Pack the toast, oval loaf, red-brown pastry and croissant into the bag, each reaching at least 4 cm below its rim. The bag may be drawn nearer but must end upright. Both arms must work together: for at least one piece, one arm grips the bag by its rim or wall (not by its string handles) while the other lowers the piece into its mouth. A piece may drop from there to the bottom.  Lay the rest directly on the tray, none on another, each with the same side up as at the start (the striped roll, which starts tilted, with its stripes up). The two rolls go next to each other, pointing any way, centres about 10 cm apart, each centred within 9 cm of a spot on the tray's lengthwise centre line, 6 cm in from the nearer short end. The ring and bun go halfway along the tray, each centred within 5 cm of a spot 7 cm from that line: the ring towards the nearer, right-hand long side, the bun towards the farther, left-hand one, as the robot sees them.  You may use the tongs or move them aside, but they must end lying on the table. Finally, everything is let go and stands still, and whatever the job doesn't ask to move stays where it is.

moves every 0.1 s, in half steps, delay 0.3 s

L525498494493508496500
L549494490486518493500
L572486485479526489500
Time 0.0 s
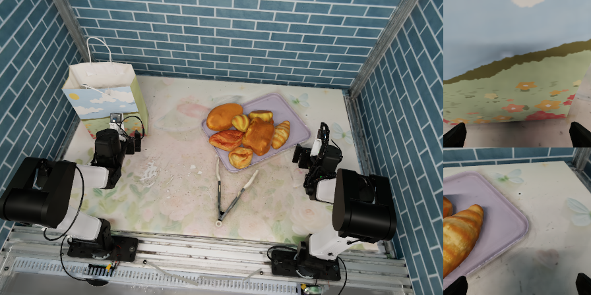C558 R583705379513545588599499485094 L416698391488539591598516506093

L591476486476532485500
L570486485476526487500
L571502479470526487500
L575510472466528486500
L566504476472524486500
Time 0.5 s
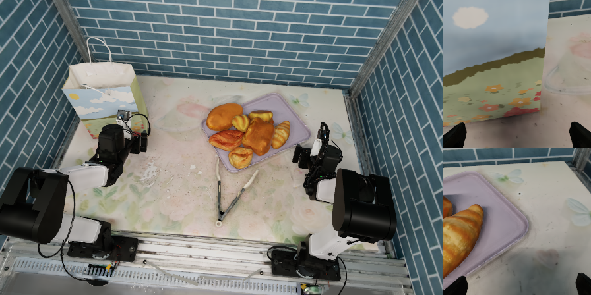C558 R583705379513545588599499485094 L428695389503547588599512491093

L578492481474528486500
L581492487473528484500
L572490491476524487500
L580498497474526486500
L580508499470526487500
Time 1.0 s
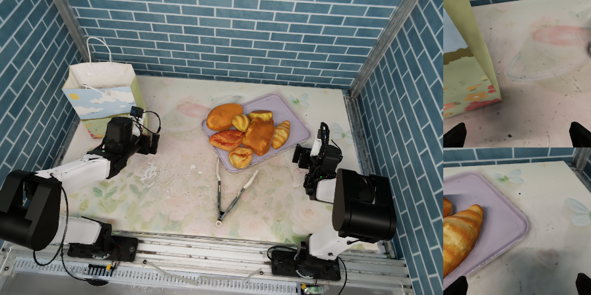C558 R583705379513545588599499485094 L440695387519561577597502474093

L581506503472526488500
L585504513474526488500
L585502519474524488500
L589504526474526488500
L565502513479520489500
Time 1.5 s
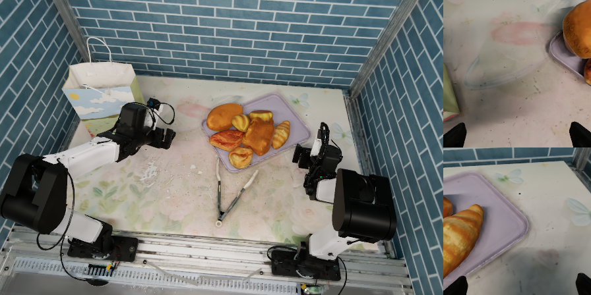C558 R583705379513545588599499485094 L455694389535569564591491459093

L563504516481518490500
L565506522479518491500
L579504537479520489500
L564504526481518490500
L560506519482518492500
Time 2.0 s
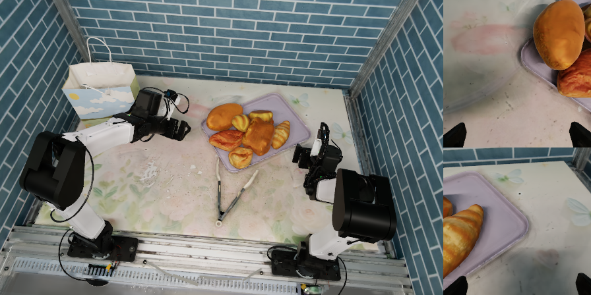C558 R583705379513545588599499485094 L469695396546573551585481450093

L557504515482516492500
L558504521482516492500
L553508514484516494500
L533508502486512495500
L528508497487510497500
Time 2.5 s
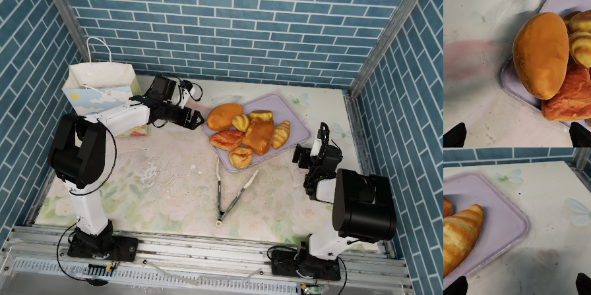C558 R583705379513545588599499485094 L481695405554574540579473445093

L526506498489510496500
L529502501491510496500
L527504500491510496500
L524506498491510498500
L524506498491510498500
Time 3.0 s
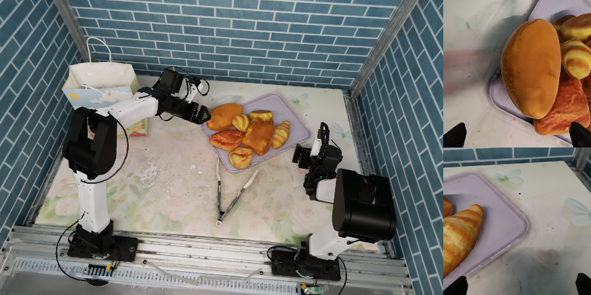C558 R583705379513545588599499485094 L485696408557575535576469443093

L524506498491510498500
L522506497491510498500
L515506494493508498500
L510504489494508499500
L509504487496506499500
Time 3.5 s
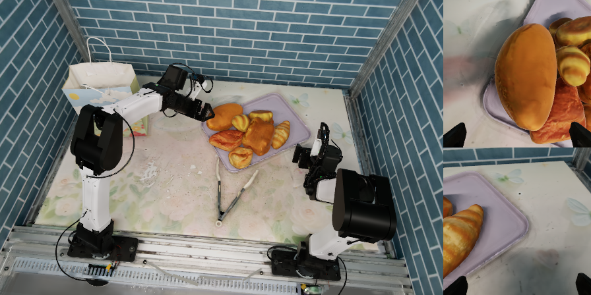C558 R583705379513545588599499485094 L489696410558575531574466442093

L508504490496506499500
L508502492498506499500
L508502492498506499500
L505502495
L503502497
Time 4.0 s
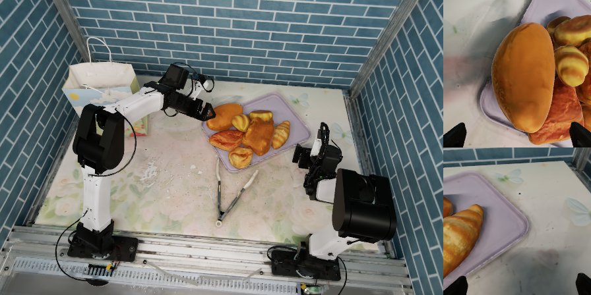C558 R583705379513545588599499485094 L489696409559575529573465442093

hold
hold
hold
hold
L514516507
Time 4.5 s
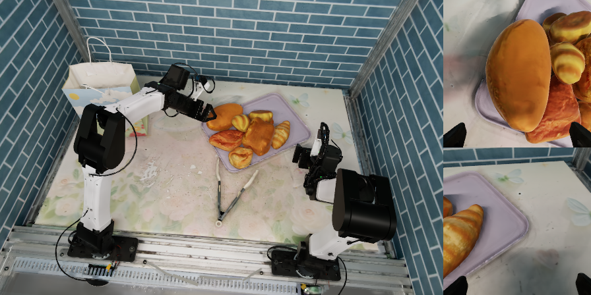C558 R583705379513545588599499485094 L490697409560575527572464441093

L528532512
L539546515501500498500
L541548517
L527528520
L524514525505496497500
L522506530507494496500
L521506528507494496500
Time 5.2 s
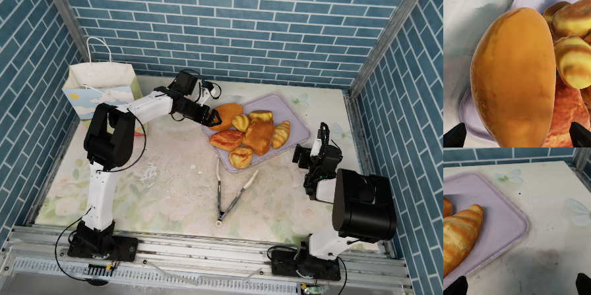C558 R583705379513545588599499485094 L496707408560576523570463439093

L513510520506494499500
L510512516504494499500
L509508519504492499500
L509506522504492499500
L511508520504492499500
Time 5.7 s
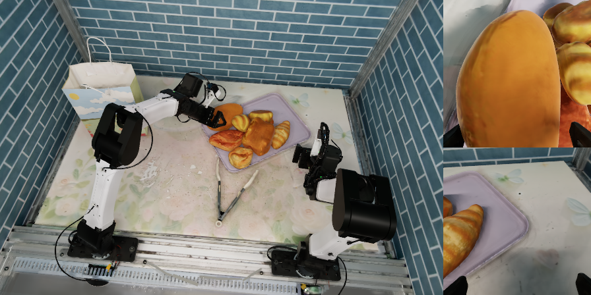C558 R583705379513545588599499485094 L500709410562575523569463438093

L511510520504494499500
L508510517504494501500
L504506518504494501500
L501500514504492499500
L499496515504492499500
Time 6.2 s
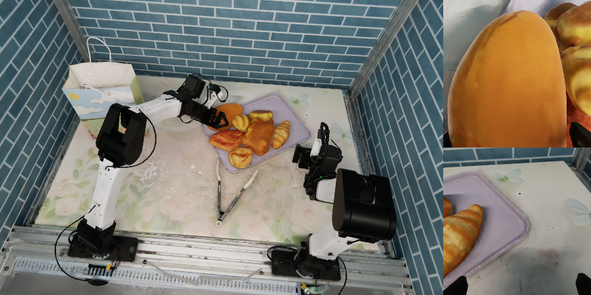C558 R583705379513545588599499485094 L502711412562575524569463438093

L499496513504492499500
L499498513504494499491
L498498511504494501491
L498500507502496501482
L499500502502498500482
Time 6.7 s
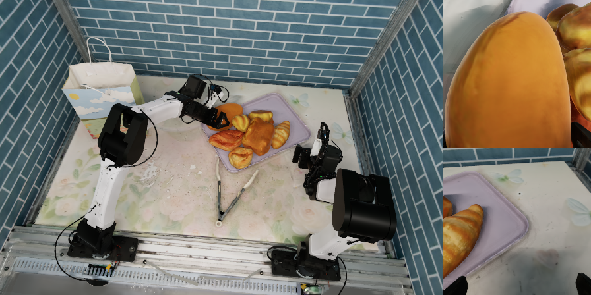C558 R583705379513545588599499485094 L503712413562575525570463439090

L498500500500500500482
L498500500500500500482
L498502499500500500491
L498502499500500500491
L498502499500500500491
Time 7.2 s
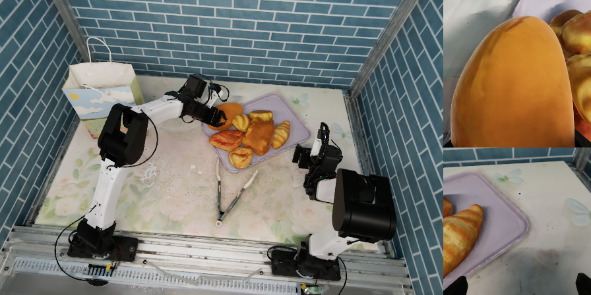C558 R583705379513545588599499485094 L503711414561575527571464440077

hold
hold
hold
L484484500
L468468504
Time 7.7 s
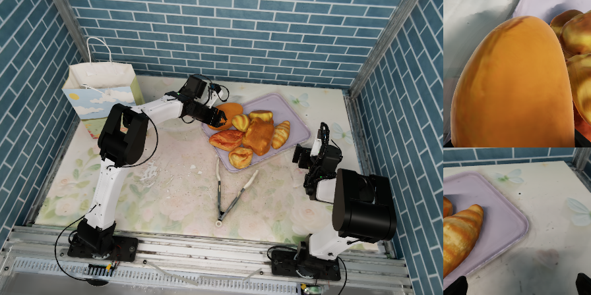C558 R583705379513545588599499485094 L503712414561574527571464439077

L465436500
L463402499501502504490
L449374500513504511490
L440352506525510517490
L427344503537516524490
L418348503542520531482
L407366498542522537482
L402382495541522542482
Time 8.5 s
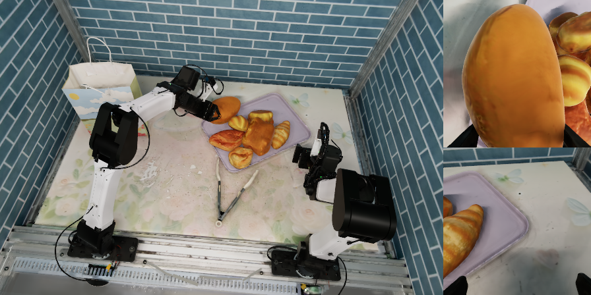C558 R583705379513545588599499485094 L494697414557577529571471436066

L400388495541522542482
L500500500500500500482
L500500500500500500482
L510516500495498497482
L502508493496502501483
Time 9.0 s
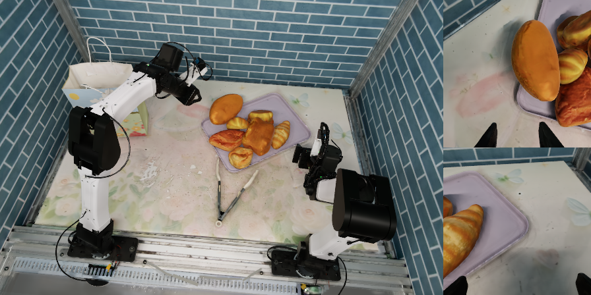C558 R583705379513545588599499485094 L480678416546578542568499426031

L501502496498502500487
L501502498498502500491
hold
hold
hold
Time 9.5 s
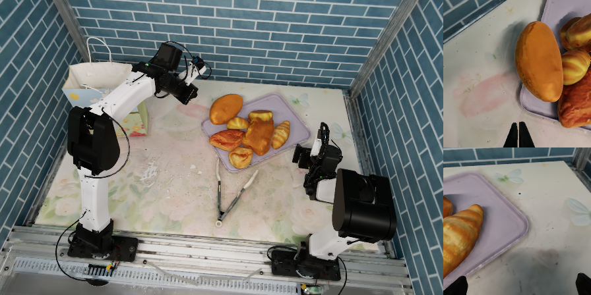C558 R583705379513545588599499485094 L481680416547578541569497427000

L511516502487500491540
L518530506477500483540
L528544512469500474540
L529550511462498470540
L527546510459496467540
L529538510459496465527
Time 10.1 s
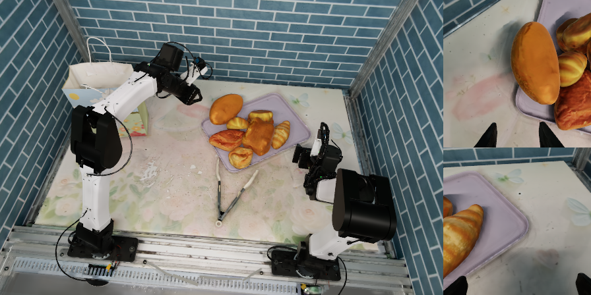C558 R583705379513545588599499485094 L484684417551578536567489427046

L521520501471498472511
L522516499471498474500
L520514497474498475500
L521516503474498475500
L513516501479498480500
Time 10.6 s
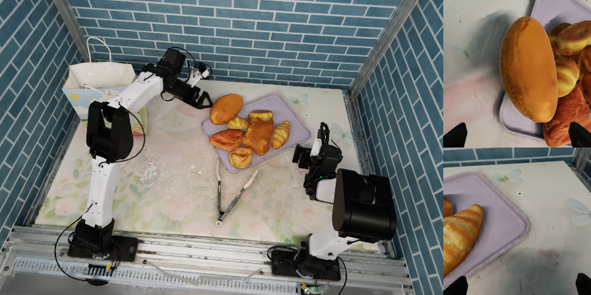C558 R583705379513545588599499485094 L488693419563575521566464433092

L510514500479498482500
L508508500482498484500
L511506504484500483500
L509510504484500485500
L509512502482500486500
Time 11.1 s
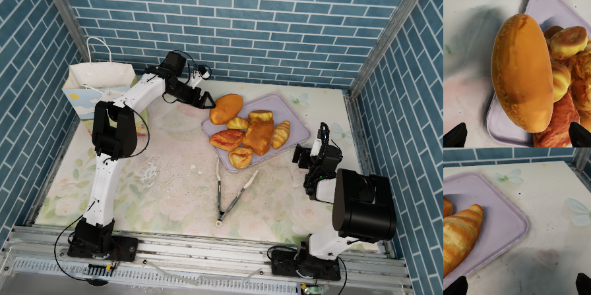C558 R583705379513545588599499485094 L491697420570570514562451439092

L508514500482498486500
L506506499485498489500
L501502498490500492500
L500496498492500494500
L498496499494500493500
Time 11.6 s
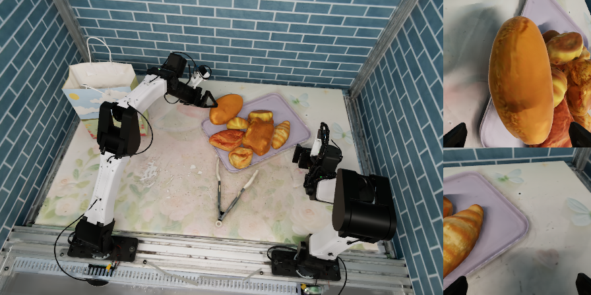C558 R583705379513545588599499485094 L493700421574567510560443444092

L497498497495500495500
L497500497495500495500
hold
hold
L500504498
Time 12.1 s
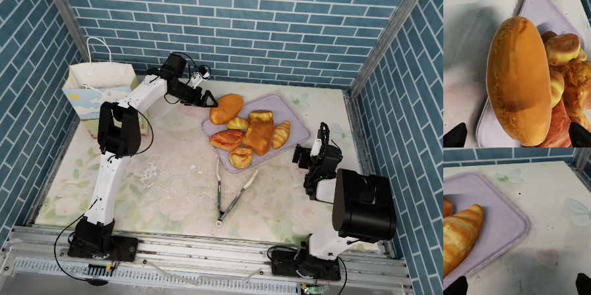C558 R583705379513545588599499485094 L493699421575565509558441445092

L501504498
L500504498
L500506498
L500504498
L520516499500498508500
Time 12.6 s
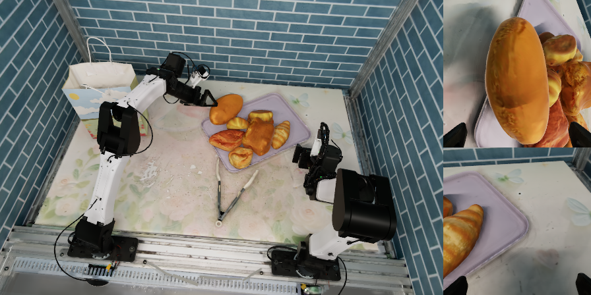C558 R583705379513545588599499485094 L493698421576564509557439445092

L543528498501496512500
L556538503504494518500
L563536504509494519500
L547518509510494514500
L531510519511492510500
L523506525512492507500
L517508527512492505500
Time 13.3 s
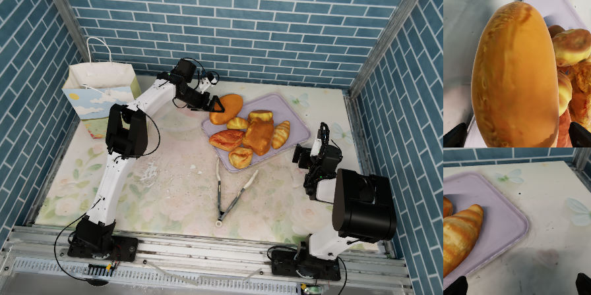C558 R583705379513545588599499485094 L502707419571570506561442447092

L516506523511494504500
L515502521511496504500
L519498520511496502500
L523496519513498501500
L522500515511498502500
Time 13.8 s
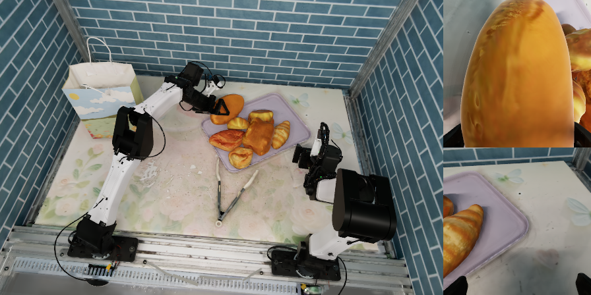C558 R583705379513545588599499485094 L504711421570571509564443449092

L522502515511498502500
L520500516511498502500
L516494517511498502500
L514492515511498502500
L509490512511498504500
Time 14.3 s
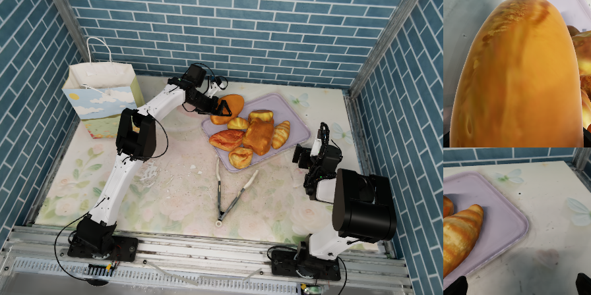C558 R583705379513545588599499485094 L506712421570571509564443448092

L507490511509496504500
L507490511509496504491
L507488511509498502491
L507488511509498502482
L508488506506498501482
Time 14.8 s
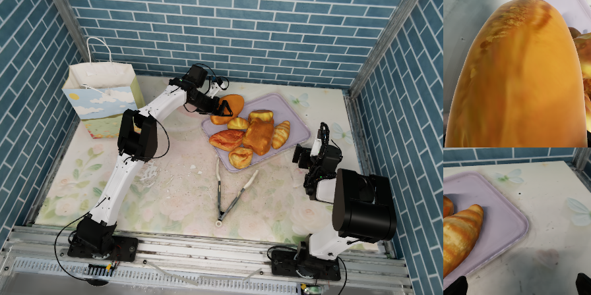C558 R583705379513545588599499485094 L507713422570571510565444448090

L507490504506500499482
L507490502504500499482
L504492501502500500491
L502492501502500500491
L500492500501500498491
